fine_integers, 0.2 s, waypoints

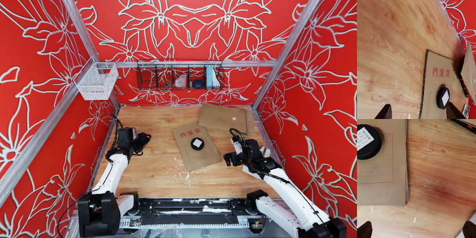R 238 -239 125, 58 15 -80, 25 -97 0, 97. L 324 257 156, 69 -34 -64, 35 -62 71, 59. Camera -130 65 881, 65 0 -76, 0 -100 -1
23849,-23941,12517,-28831,-3734,-9635,9675,32438,25667,15557,22458,8190,7756,5941

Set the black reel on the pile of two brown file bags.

23790,-24002,12403,-28851,-3622,-9565,9720,32433,25657,15574,22455,8185,7762,6032
